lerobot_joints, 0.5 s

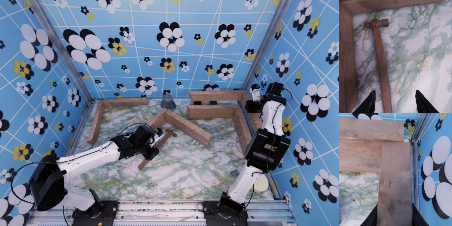R joints -28 113 107 -49 -17 -25, 474 -500 214, 62 0 -78, 3 -100 3, 35. L joints -47 84 58 -30 -1 0, 258 35 132, 38 -39 -84, -72 -69 0, 56. Camera -118 -59 882, 64 1 -77, 1 -100 -1
{"right_j1.pos": -27.8, "right_j2.pos": 112.9, "right_j3.pos": 107.4, "right_j4.pos": -49.2, "right_j5.pos": -17.4, "right_j6.pos": -25.5, "right_grip.pos": 38, "left_j1.pos": -46.5, "left_j2.pos": 83.6, "left_j3.pos": 57.6, "left_j4.pos": -29.8, "left_j5.pos": -0.6, "left_j6.pos": -0.1, "left_grip.pos": 61}

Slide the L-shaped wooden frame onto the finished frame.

{"right_j1.pos": -27.9, "right_j2.pos": 111.8, "right_j3.pos": 106.7, "right_j4.pos": -49.0, "right_j5.pos": -17.2, "right_j6.pos": -25.6, "right_grip.pos": 0, "left_j1.pos": -46.5, "left_j2.pos": 83.6, "left_j3.pos": 57.6, "left_j4.pos": -29.8, "left_j5.pos": -0.6, "left_j6.pos": -0.1, "left_grip.pos": 61}
